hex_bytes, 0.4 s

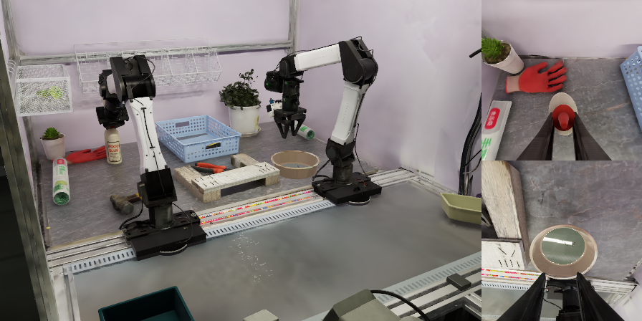R 173 449 1365, 0 100 0, 81 0 59, 45. L -479 439 1425, -33 71 62, 88 0 48, 26. Camera 587, 0 38 93, 100 0 0

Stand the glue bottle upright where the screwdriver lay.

80080080080080080085289B85D67F802805803FFF
